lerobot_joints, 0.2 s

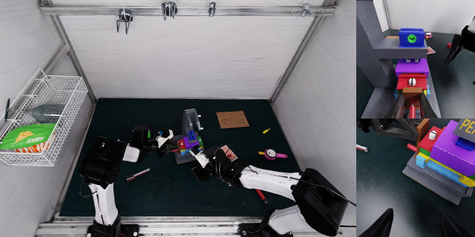R joints 44 84 37 1 -1 -1, 262 -43 73, 48 50 -72, 71 -70 -1, 65. L joints -16 111 47 36 59 26, 363 56 93, 21 -95 -25, -98 -21 -1, 25. Camera -121 56 877, 64 -1 -77, -1 -100 1
{"right_j1.pos": 44.3, "right_j2.pos": 83.5, "right_j3.pos": 37.0, "right_j4.pos": 0.6, "right_j5.pos": -1.0, "right_j6.pos": -0.9, "right_grip.pos": 69, "left_j1.pos": -15.8, "left_j2.pos": 110.8, "left_j3.pos": 46.6, "left_j4.pos": 36.2, "left_j5.pos": 59.1, "left_j6.pos": 26.1, "left_grip.pos": 27}

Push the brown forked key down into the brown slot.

{"right_j1.pos": 44.3, "right_j2.pos": 83.5, "right_j3.pos": 37.0, "right_j4.pos": 0.6, "right_j5.pos": -1.0, "right_j6.pos": -0.9, "right_grip.pos": 69, "left_j1.pos": -15.8, "left_j2.pos": 110.9, "left_j3.pos": 46.5, "left_j4.pos": 35.9, "left_j5.pos": 58.4, "left_j6.pos": 26.0, "left_grip.pos": 23}
